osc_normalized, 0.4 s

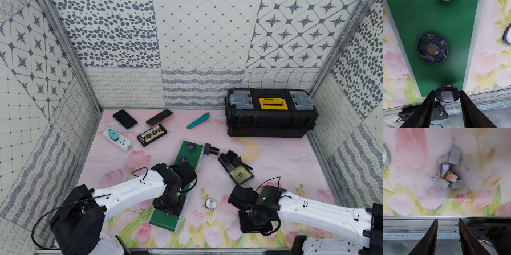R 100 -152 67, -1 0 -100, 0 -100 0, 34. L 162 134 76, -2 3 -100, -32 -95 -2, 43. Camera -111 59 887, 64 0 -77, 0 -100 0

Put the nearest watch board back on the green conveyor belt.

[0.000, 0.000, 0.000, 0.000, 0.000, 0.000, 0.22, -0.011, 0.052, -0.069, 0.002, 0.004, -0.002, 0.27]
